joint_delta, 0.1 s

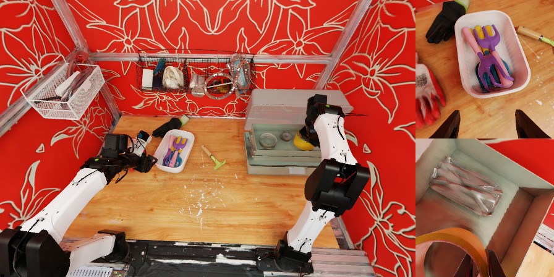R joints -13 109 108 -69 25 40, 402 -470 201, 21 -47 -86, -86 -51 8, 15. L joints -4 67 50 -30 14 14, 323 235 163, 63 -29 -72, -42 -91 1, 60. Camera -98 -34 794, 65 3 -76, 4 -100 -1

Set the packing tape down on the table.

R489445564438497488485 L500500500500500500501
